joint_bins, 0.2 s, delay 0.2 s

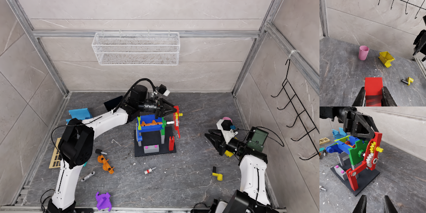R joints -30 66 39 -23 -72 -49, 288 -287 217, 65 72 -24, 74 -67 -1, 24. L joints -34 128 100 8 52 -1, 420 -137 223, 5 -98 -20, -96 -10 27, 22. Camera -115 -77 873, 65 1 -76, 1 -100 0

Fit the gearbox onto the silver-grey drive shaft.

128 128 128 128 128 128 64 128 128 128 128 128 128 0
